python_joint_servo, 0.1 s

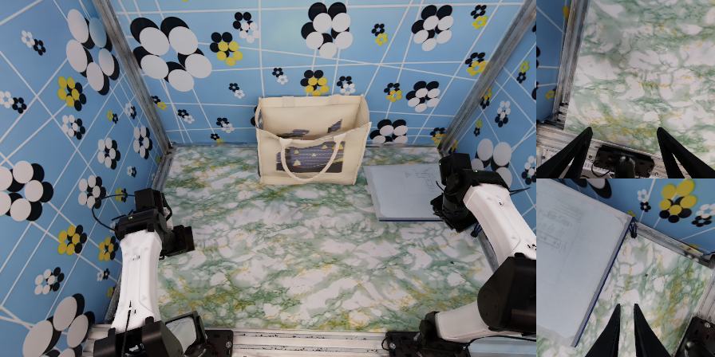R joints -7 86 73 -66 22 56, 288 -407 165, 13 -40 -91, -92 -39 4, 16. L joints 17 65 57 -66 1 0, 214 368 153, 24 7 -97, 28 -96 1, 83. Camera -120 77 893, 61 4 -79, 1 -100 -4
right.servo_j([-0.128, 1.494, 1.272, -1.149, 0.380, 0.984])
right.gripper.move(0.016)
left.servo_j([0.293, 1.138, 0.990, -1.160, 0.012, 0.006])
left.gripper.move(0.083)

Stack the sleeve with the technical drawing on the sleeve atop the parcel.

right.servo_j([-0.131, 1.468, 1.278, -1.117, 0.392, 0.978])
right.gripper.move(0.015)
